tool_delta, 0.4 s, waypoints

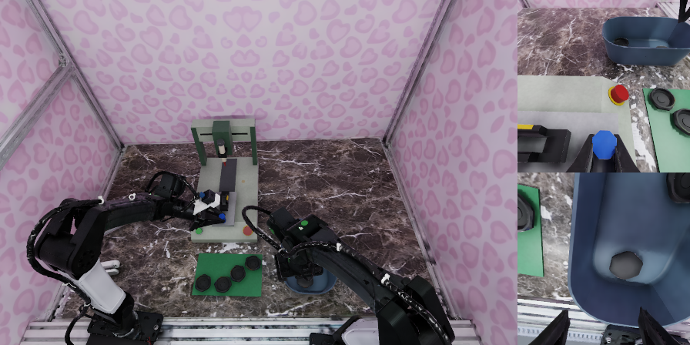R 77 797 278, 0 100 2, 99 0 16, 62. L -149 802 457, 88 48 0, 1 0 -100, 19. Camera 898, -3 78 62, 100 3 0

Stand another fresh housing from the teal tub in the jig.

R495518502499501521499 L500500500500500500494
